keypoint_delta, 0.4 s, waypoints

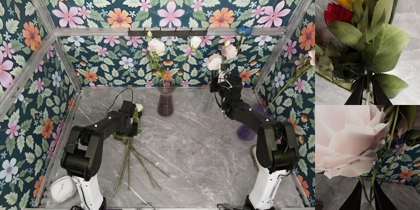R 290 633 709, -12 12 99, 99 -2 12, 24. L -150 850 508, 2 95 30, 100 -1 -5, 19. Camera 886, 0 77 63, 100 0 0

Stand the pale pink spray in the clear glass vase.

R500504500503497501489498500 L500500500496500500505500499
